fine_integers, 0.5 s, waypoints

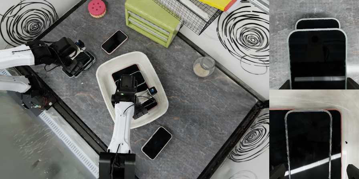R 302 -115 58, 28 -15 -95, -35 -94 4, 93. L 233 257 62, 29 1 -96, 3 -100 0, 74. Camera 187 -200 902, 18 17 -97, 68 -73 0
30209,-11548,5784,29609,-5212,4644,9308,23306,25725,6182,-30980,-509,-4578,7430

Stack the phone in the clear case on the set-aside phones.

31840,-11121,3257,29994,-5128,5110,9360,25339,25487,4489,-30952,-210,-5299,6208
